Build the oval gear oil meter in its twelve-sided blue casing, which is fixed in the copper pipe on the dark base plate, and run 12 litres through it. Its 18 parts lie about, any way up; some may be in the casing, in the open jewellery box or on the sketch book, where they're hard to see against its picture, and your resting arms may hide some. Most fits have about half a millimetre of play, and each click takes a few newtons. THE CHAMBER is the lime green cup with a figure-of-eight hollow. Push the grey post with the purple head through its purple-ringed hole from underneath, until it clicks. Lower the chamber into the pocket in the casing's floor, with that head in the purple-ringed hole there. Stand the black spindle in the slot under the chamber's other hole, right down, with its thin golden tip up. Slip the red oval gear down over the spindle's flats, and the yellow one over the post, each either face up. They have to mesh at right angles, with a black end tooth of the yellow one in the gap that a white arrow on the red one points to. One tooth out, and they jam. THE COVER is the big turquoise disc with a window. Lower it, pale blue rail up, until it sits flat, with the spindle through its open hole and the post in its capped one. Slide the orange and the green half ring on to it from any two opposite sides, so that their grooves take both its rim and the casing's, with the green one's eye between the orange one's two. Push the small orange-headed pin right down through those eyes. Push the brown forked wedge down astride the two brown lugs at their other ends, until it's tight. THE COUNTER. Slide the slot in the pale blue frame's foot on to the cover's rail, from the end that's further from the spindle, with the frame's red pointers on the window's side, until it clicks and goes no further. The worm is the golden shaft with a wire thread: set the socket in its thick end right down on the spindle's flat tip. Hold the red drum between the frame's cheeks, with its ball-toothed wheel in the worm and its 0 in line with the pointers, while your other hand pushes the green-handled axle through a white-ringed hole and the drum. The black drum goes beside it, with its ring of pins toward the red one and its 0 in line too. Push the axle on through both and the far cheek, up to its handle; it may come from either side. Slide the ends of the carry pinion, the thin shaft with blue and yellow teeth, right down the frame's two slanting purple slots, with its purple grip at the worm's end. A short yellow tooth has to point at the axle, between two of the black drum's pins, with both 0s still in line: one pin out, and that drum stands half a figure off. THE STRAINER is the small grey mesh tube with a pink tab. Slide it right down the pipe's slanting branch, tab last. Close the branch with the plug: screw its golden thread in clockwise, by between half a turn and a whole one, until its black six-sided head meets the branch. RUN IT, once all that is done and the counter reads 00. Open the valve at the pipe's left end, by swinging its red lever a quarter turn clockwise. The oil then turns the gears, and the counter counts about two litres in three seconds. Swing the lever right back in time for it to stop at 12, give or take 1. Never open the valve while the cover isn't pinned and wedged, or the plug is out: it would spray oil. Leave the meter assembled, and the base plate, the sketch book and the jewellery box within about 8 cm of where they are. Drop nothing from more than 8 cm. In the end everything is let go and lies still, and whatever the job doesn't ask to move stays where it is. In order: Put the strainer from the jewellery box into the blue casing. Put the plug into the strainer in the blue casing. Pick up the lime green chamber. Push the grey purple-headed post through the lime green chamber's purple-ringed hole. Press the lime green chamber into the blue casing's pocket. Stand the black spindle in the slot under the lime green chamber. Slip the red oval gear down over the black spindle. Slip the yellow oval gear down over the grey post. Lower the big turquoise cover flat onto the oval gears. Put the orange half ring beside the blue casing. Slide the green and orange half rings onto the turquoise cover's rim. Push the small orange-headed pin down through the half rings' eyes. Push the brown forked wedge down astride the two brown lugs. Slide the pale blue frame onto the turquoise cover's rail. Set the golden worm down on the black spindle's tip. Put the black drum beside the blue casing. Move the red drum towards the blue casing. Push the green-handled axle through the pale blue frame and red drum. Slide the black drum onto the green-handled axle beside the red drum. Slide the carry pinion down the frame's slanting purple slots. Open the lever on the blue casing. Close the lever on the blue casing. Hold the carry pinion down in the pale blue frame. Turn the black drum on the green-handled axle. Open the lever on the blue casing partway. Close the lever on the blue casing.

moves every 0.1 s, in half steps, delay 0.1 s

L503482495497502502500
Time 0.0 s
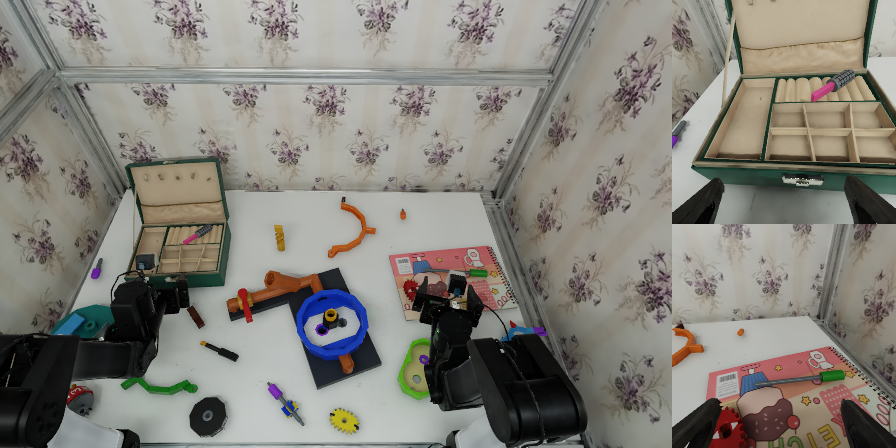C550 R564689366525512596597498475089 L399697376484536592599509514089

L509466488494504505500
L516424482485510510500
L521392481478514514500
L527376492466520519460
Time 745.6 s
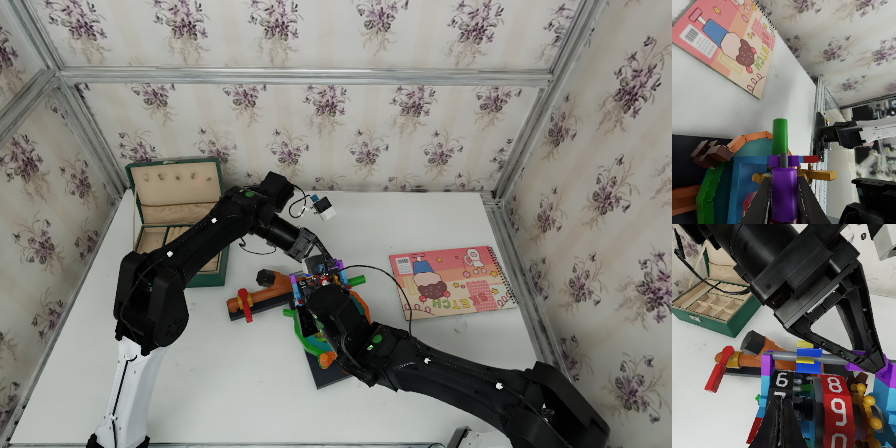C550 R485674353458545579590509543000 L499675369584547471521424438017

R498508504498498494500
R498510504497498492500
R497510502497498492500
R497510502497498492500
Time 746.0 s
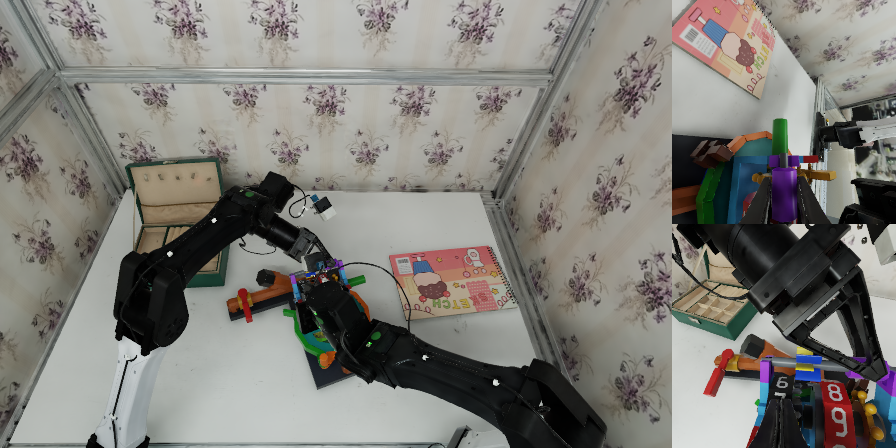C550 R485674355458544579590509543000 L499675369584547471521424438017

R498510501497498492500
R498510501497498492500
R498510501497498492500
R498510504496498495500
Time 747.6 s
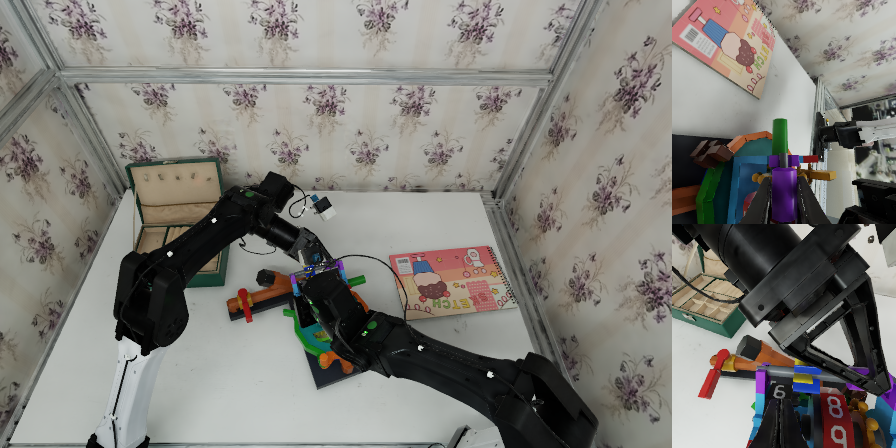C550 R484674357459549577590507543000 L499675369584547471521424438017

R505472481
R504474479
R504476476
R505476473505500503500
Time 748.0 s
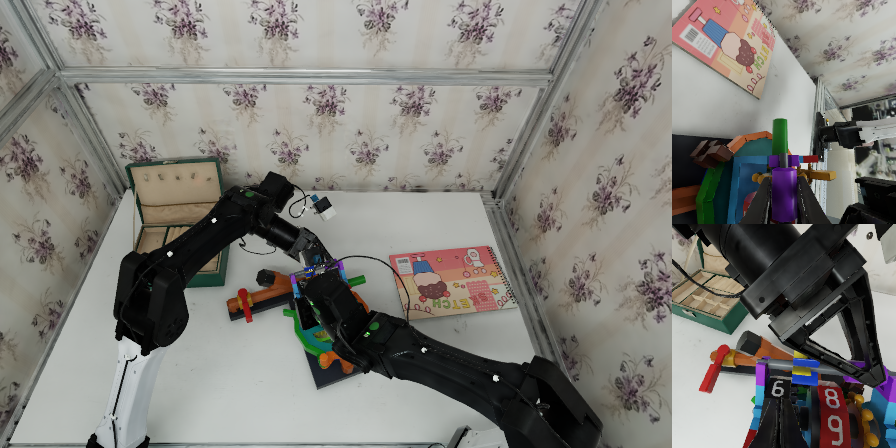C550 R485674356460550577590506543000 L499675369584547471521424438017

R505478473505500503500
R504476479507500505500
R505478481507502505500
R505478481507502505500
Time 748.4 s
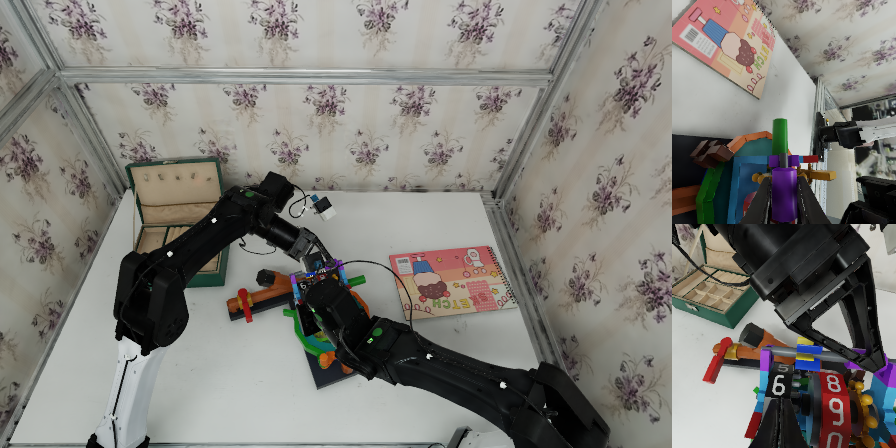C550 R486675353459551576589506544000 L499675369584547471521424438017

R504480479508502507500
R506482478508502507500
R505478483508502507500
R501478489508504507500
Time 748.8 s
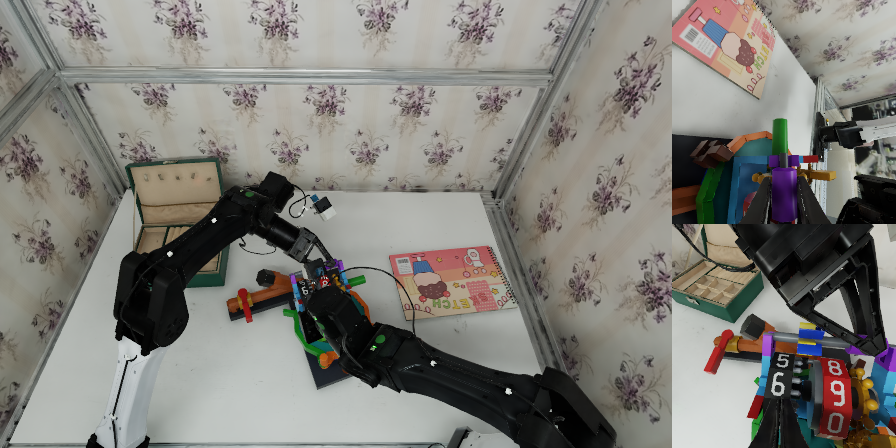C550 R487676350459552575589505545000 L499675369584547471521424438017

R501478492509504508500
R500482490509504508500
R499478493509504508500
R500478500509504511500
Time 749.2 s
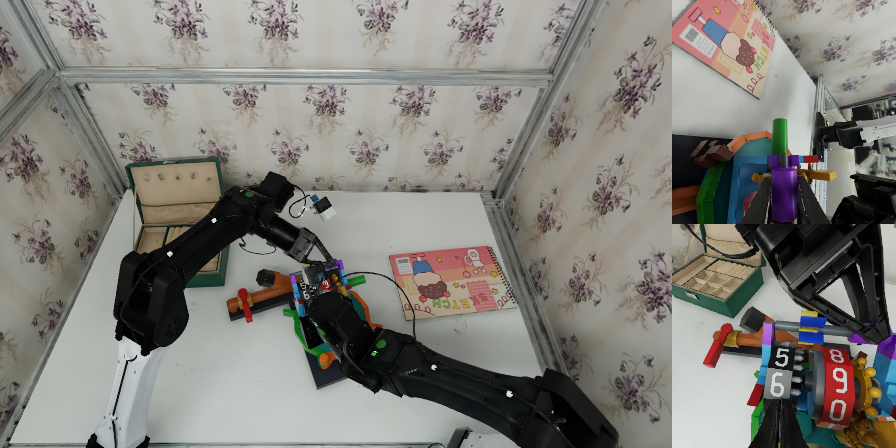C550 R487678348460552575589504545000 L499675369584547471521424438017

R498482504507504509500
R499484506507504509500
R497488505506502508500
R497490505508502507500
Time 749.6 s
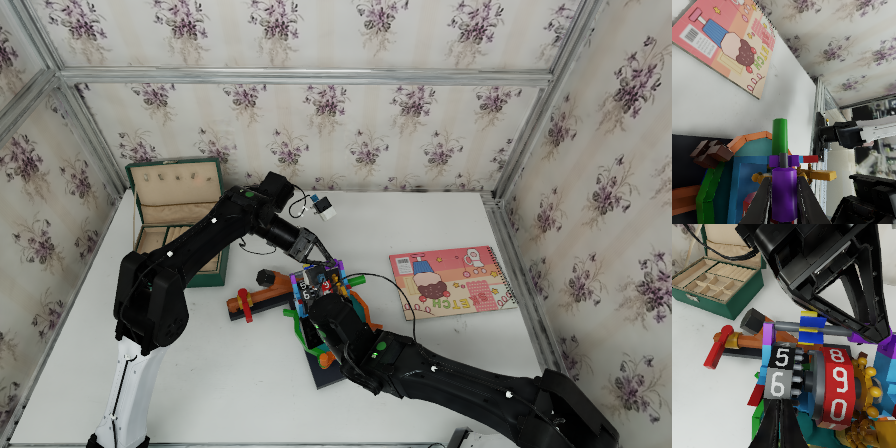C550 R487678348459551576589505545000 L499675369584547471521424438017

R494490505507502505500
R494492505507502505500
R495492507505502503500
R495492507505502503500
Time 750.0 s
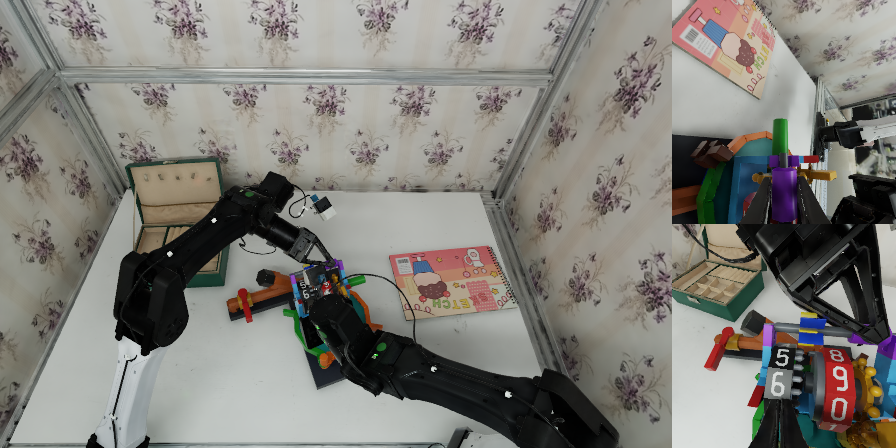C550 R487678349459549576589506545000 L499675369584547472521424438017

R495494504
R495494504
R495494504
R495494504
R495494504
R495494504
R495494504
R495494507
R495492509504502505500
R493492511
R494492512
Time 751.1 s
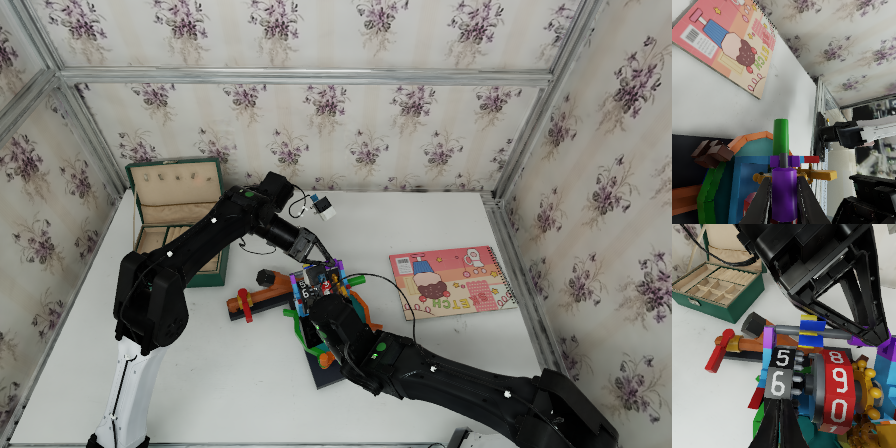C550 R487677349458549577589506545000 L499675369584547472521424438017

R493494513
R493496513
R494498512
R496504508
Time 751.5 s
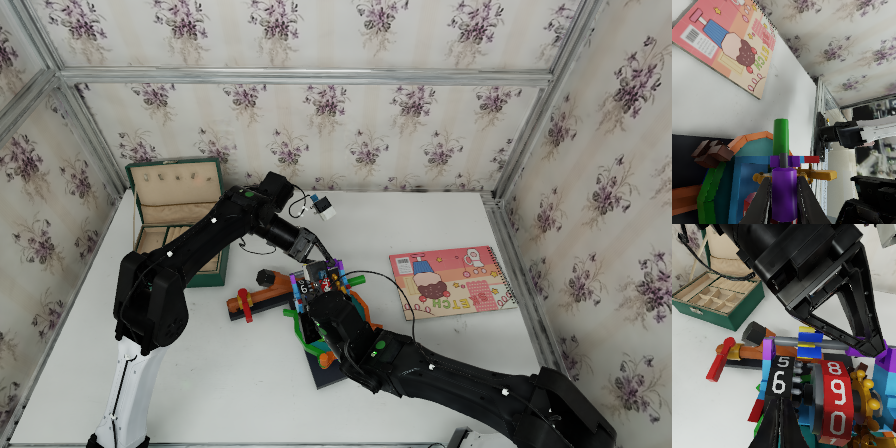C550 R486675351458546578590508544000 L499675369584547472521424438017

R497508505
R498510504498500494500
R498510504498498494500
R497512502495498494500
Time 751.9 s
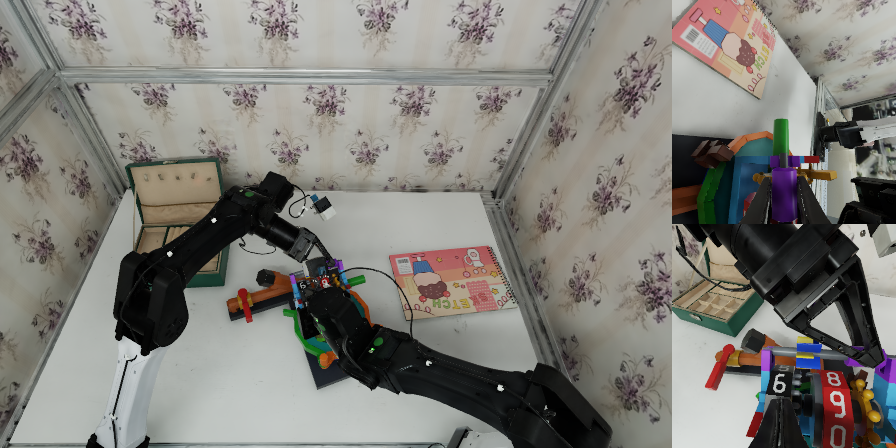C550 R485674353458544579590509543000 L499675369584547472521424438017

R497512502495498494500
R497512502497498492500
R498514501497498492500
R498514501497498492500
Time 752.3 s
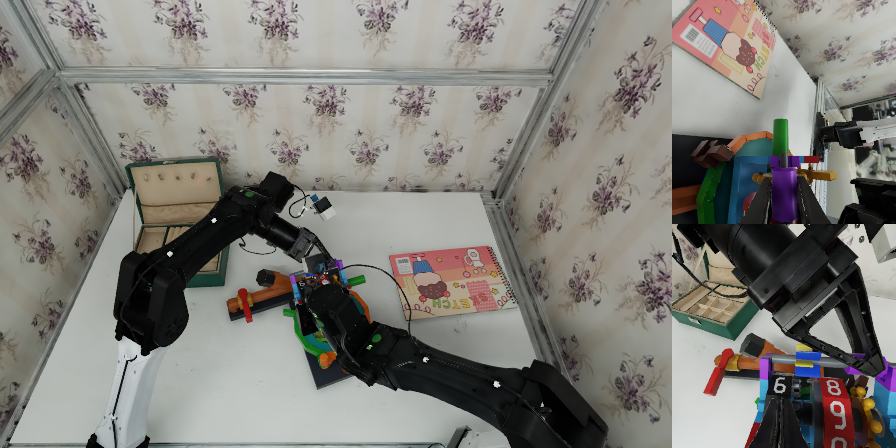C550 R485674354458544580590509542000 L499675369584547472521424438017

R498514501494496492500
R498514501494496492500
R497516500494496492500
R497516500495496491500
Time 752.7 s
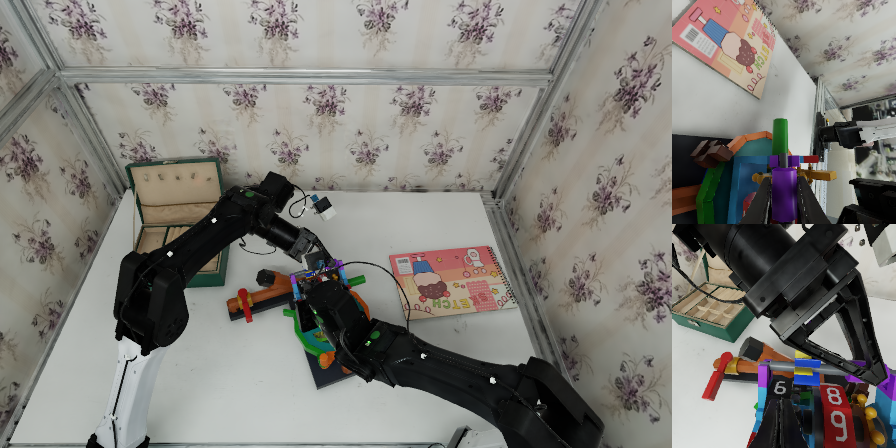C550 R485674356458544580590509542000 L499675369584547472521424438017

R497516500495498491500
R497516500495496491500
R497516500495496491500
R497516500495496491500
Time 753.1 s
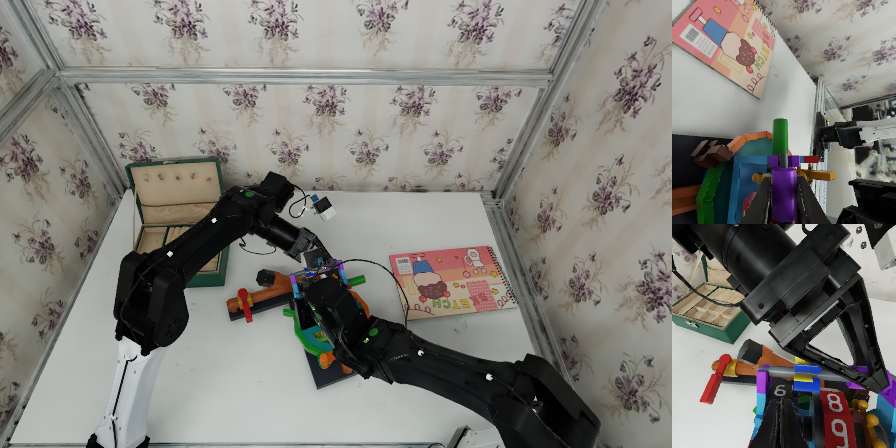C550 R484674357458544580590509542000 L499675369584547472521424438017

R499512498494498492500
R499506496495498494500
R499508493494496492500
R499508493495496494500
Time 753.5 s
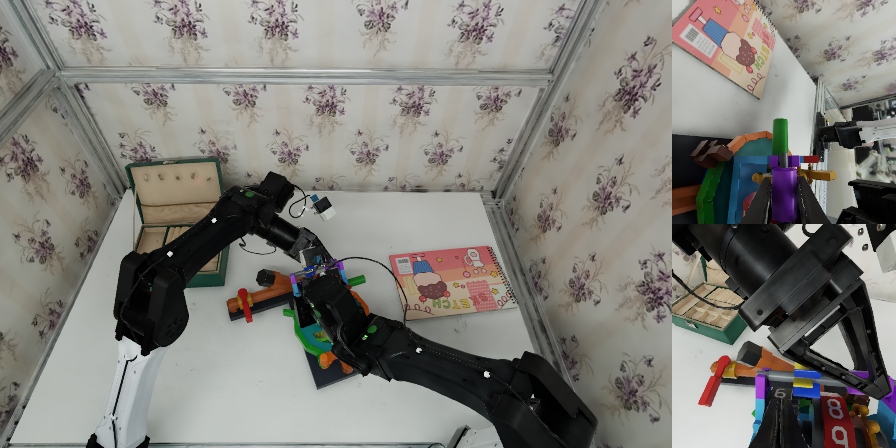C550 R484674358458544580590509542000 L499675369584547472521424438017

R499508493495498494500
R499508493497498492500
R499508493497498492500
R499508493498498494500
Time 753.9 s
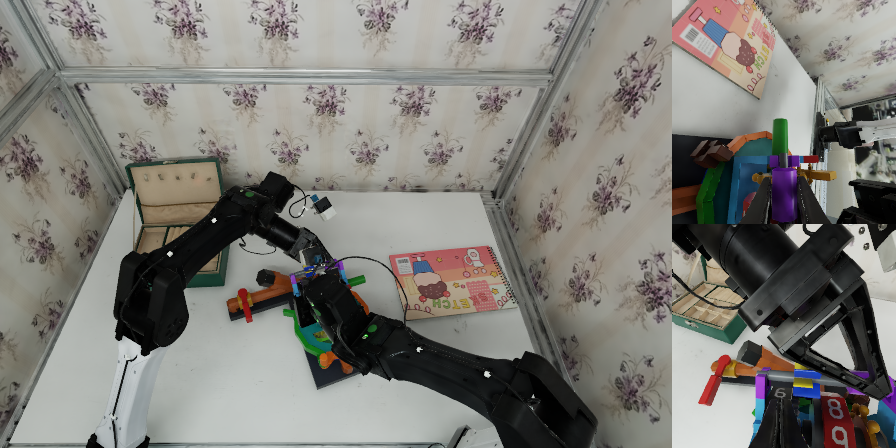C550 R484674358458545579590509543000 L499675369584547472521424438017

R499506493498498494500
R501506494
R502506496
R503506498
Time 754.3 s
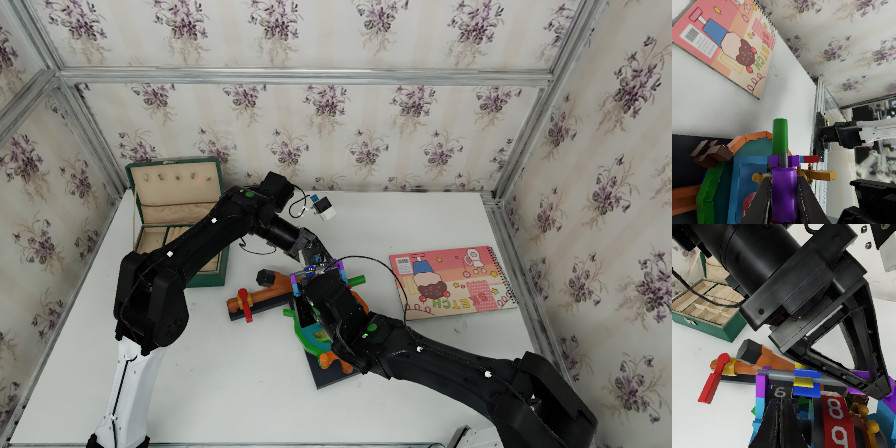C550 R484674358459546579590508543000 L499675369584547472521424438017

R503506498
R503506498
R503506498
R503506498
R503506498
R502506499
R502504499
R502504499
R502504499
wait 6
R499498498
R497494500
R496488501
R497484502
R497478502
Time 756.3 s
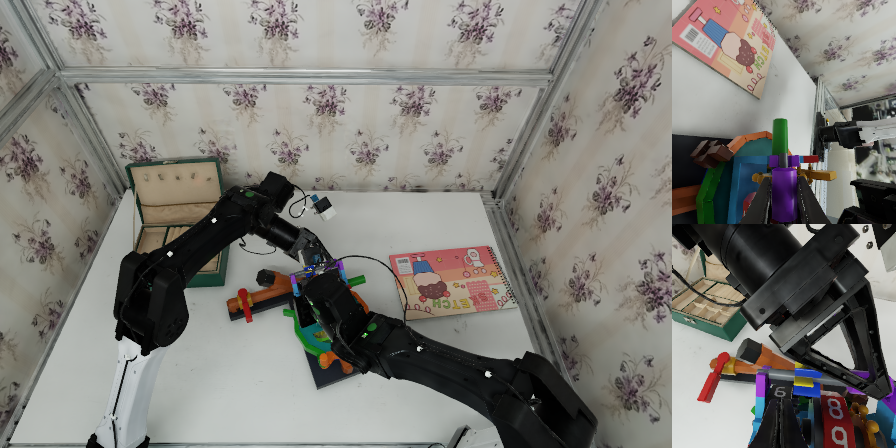C550 R484674358459546578590507543000 L499675369584547472521424438017

R495472504
R494466505
R495462507
R494456502504498505500
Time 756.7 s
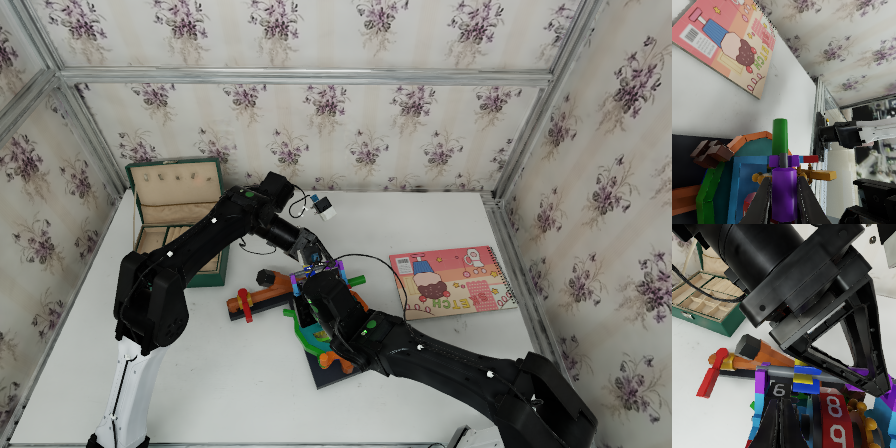C550 R484674357460550577590505543000 L499675369584547471521424438017

R493452498505498506500
R495448491506498508500
R498446484507498509500
R498446478509500511500
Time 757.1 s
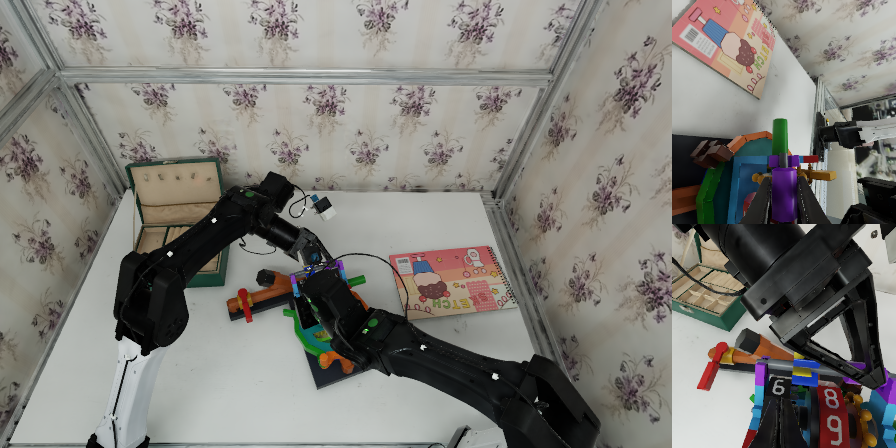C550 R485674355461553575590504544000 L499675369584547471521424438017

R497446477510500513500
R497446477512502516500
R498444481515504519500
R497444487517506522500
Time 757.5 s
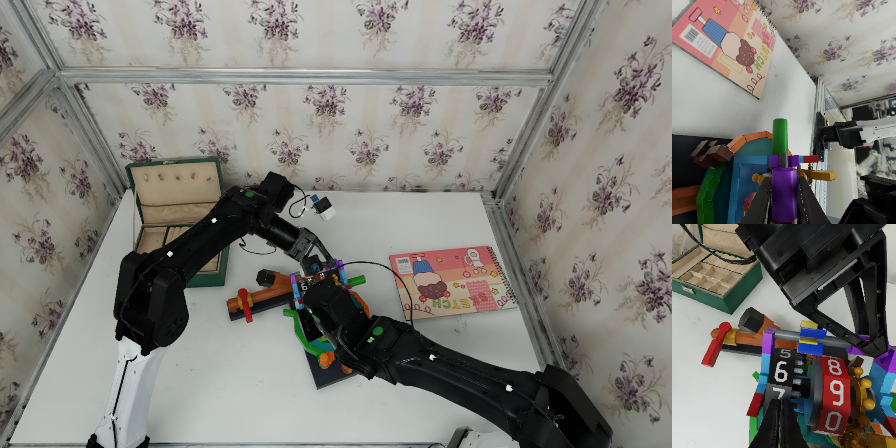C550 R487676349462557572589501546000 L499675369584547471521424438017

R495446491519506524500
R492448496519506524500
R488448501520506525500
R483436511519506528500
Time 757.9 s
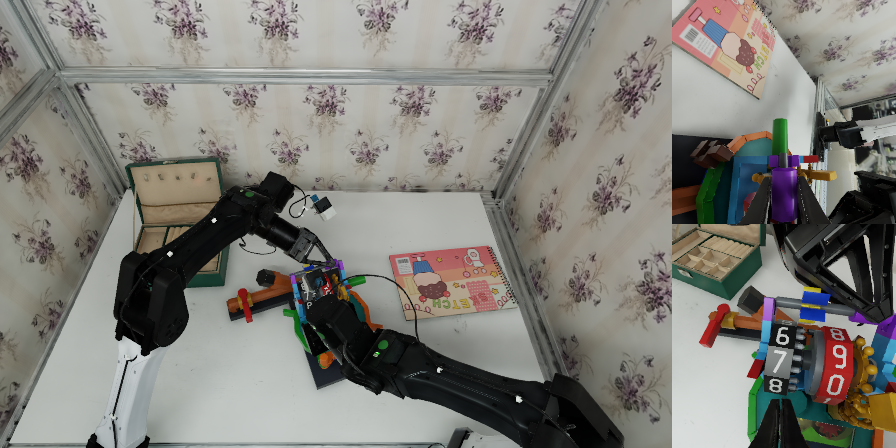C550 R490680344463559571589499546000 L499675369584547471521424438017

R480434516521506530500
R476430521522506531500
R476432521522506531500
R473432524522506531500
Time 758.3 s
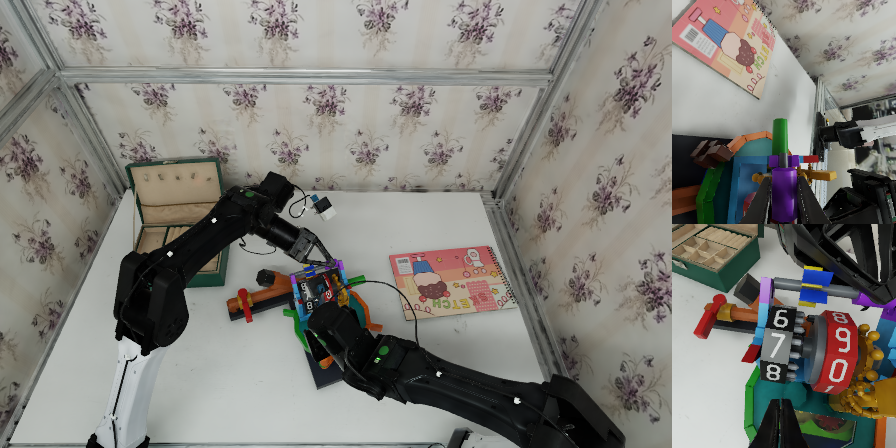C550 R491683343464560571589499546000 L499675369584547471521424438017

R474432528522506531500
R472432529521506530500
R472434529521506530500
R472436529519506528500
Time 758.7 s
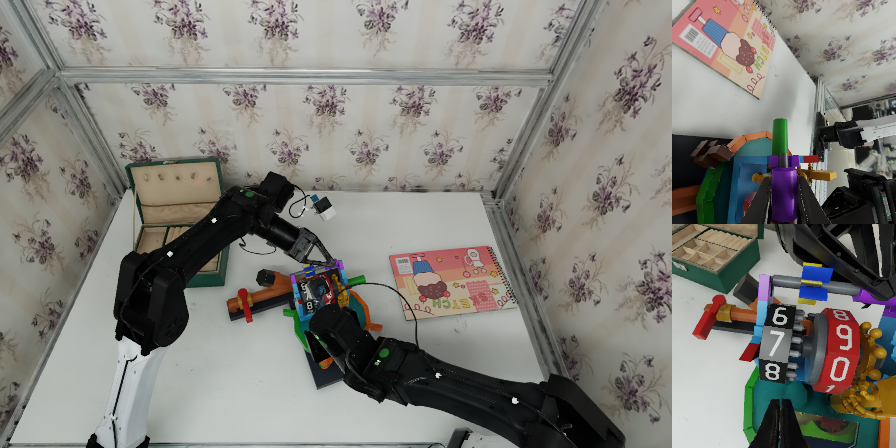C550 R490684344463559572589500546000 L499675369584547471521424438017

R474436528519506528500
R475436527518506526500
R475434527518506526500
R477434526518504526500
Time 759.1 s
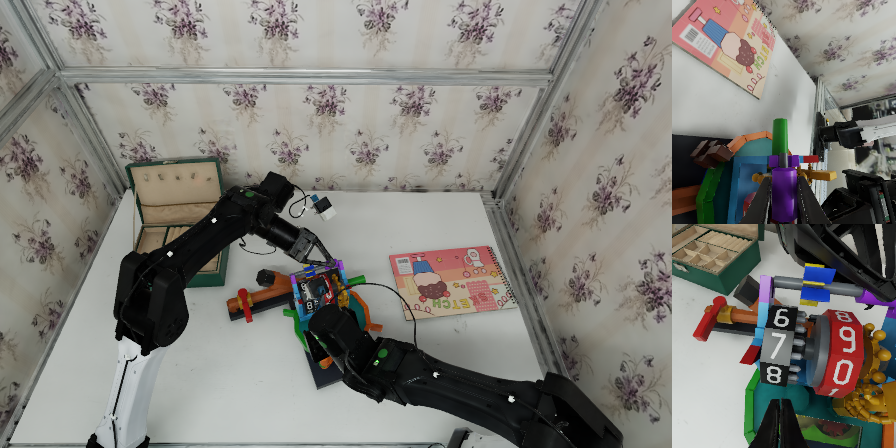C550 R490684344463558572589500546000 L499675369584547471521424438017

R477432526518504526500
R476432524518504526500
R476436521517504525500
R479442519516504520500
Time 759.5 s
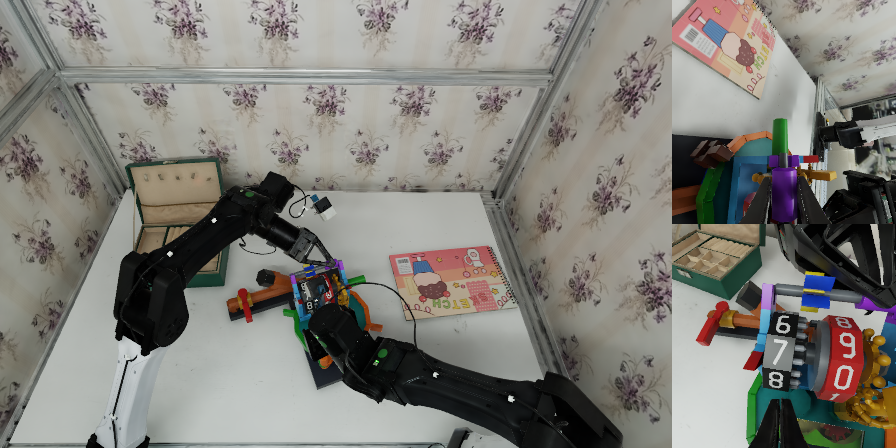C550 R489683345461556573589502546000 L499675369584547471521424438017

R482448516514504517500
R487458513511502514500
R492470509507500509500
R497486502
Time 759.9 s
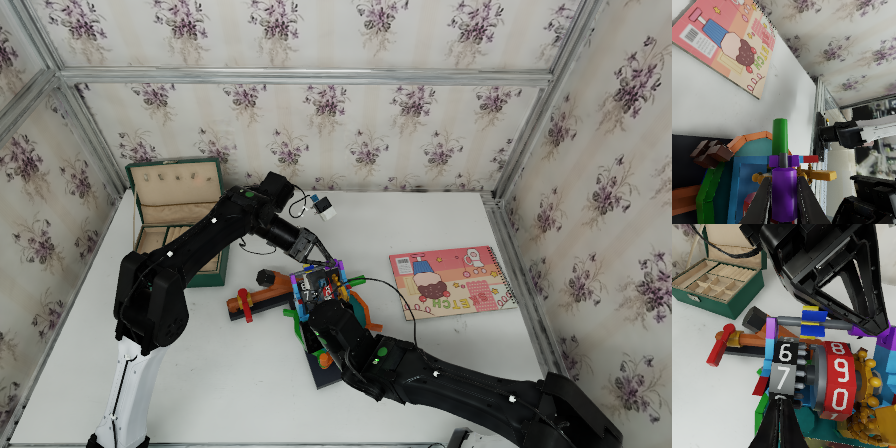C550 R487677347459549577590506544000 L499675369584547471521424438017

R499494498
hold
hold
hold
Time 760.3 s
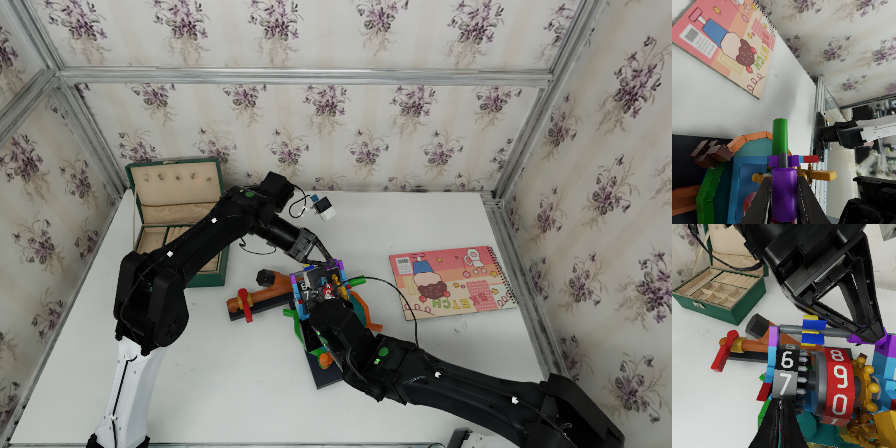C550 R487676347458547578589507544000 L499675369584547471521424438017

hold
R503506495502498499500
R507508492503498500500
R507514489506498501500
R509526488506498501500
R507532489
R505530491506498498500
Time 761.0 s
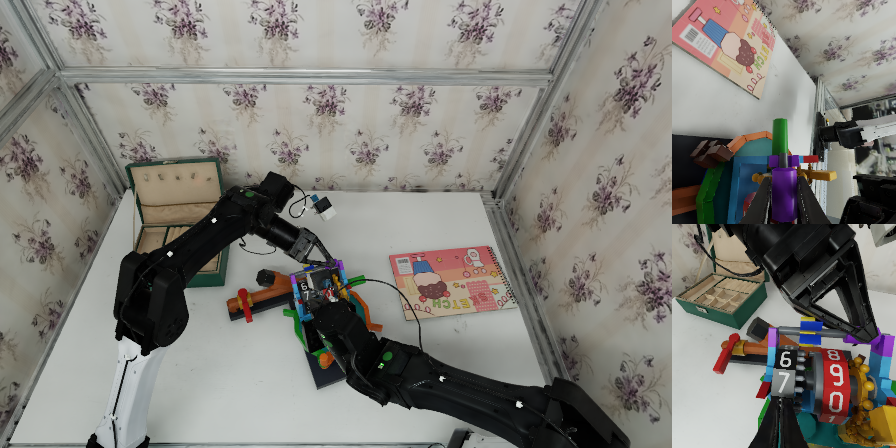C550 R488676346457544579589508544000 L499675369584547471521424438017

R503524490509498498500
R502526493509500498500
R502524496509500498500
R502522503506500498500
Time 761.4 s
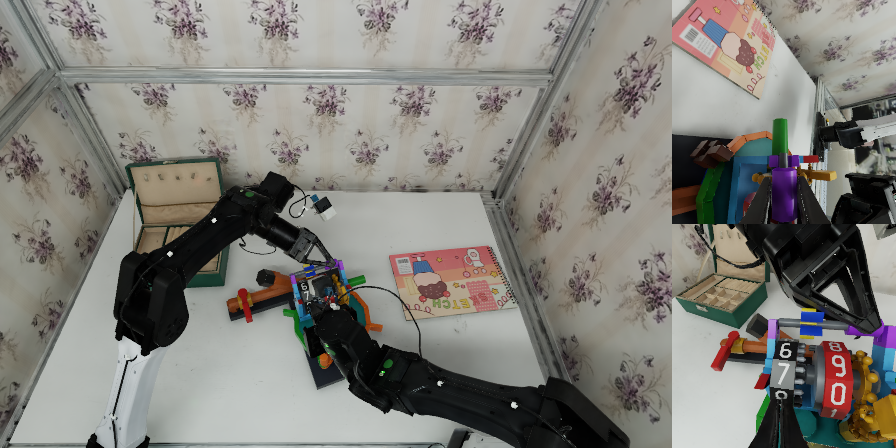C550 R488677346456540580589508545000 L499675369584547471521424438017

R502526506
R502530506
R504532505498500494500
R502532503497500492500
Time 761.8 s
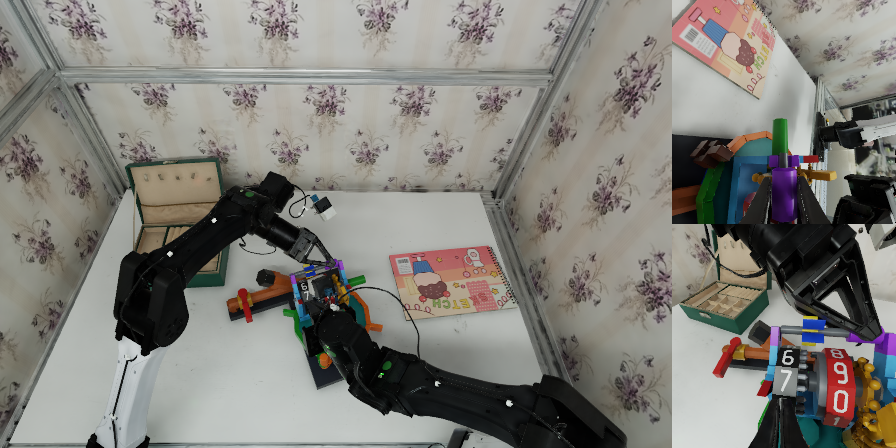C550 R487677346455537581589508546000 L499675369584547471521424438017

R504532502497500492500
R504532502497500492500
R504530502497500492500
R504528502497500492500
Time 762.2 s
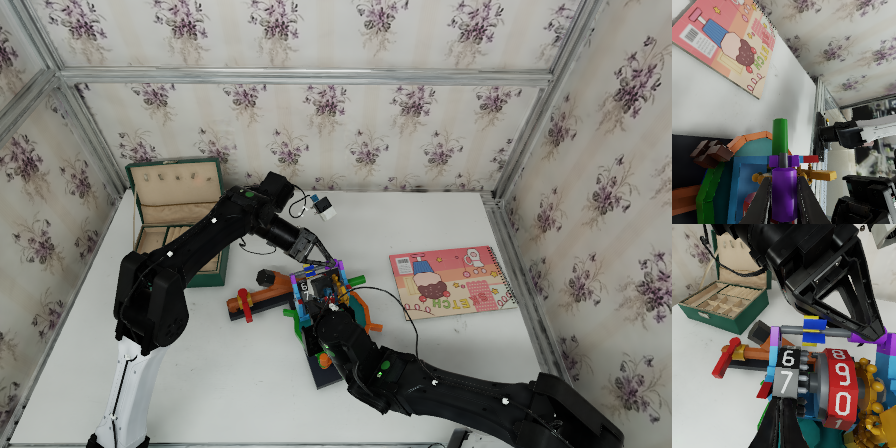C550 R487677347455537581589508545000 L499675369584547471521424438017

R504528502497498492500
R504528502498498494500
R504526499498498494500
R502520496
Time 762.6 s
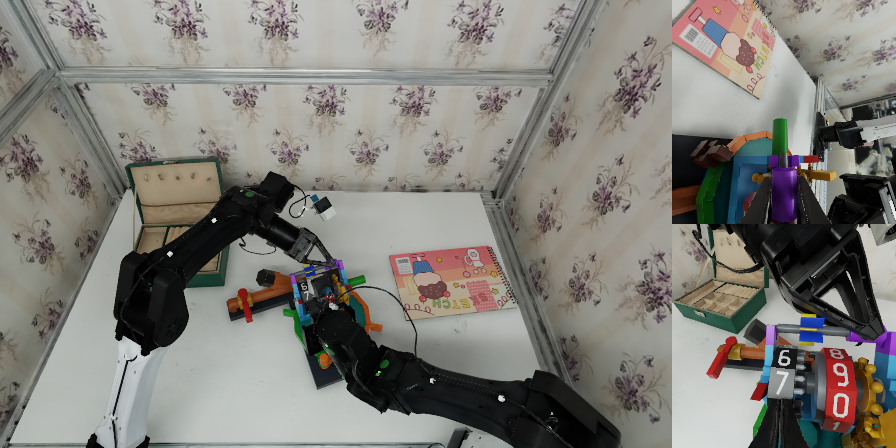C550 R487679348456538581589507545000 L499675369584547471521424438017

R499514496
R500514497
R502514496
R502512496
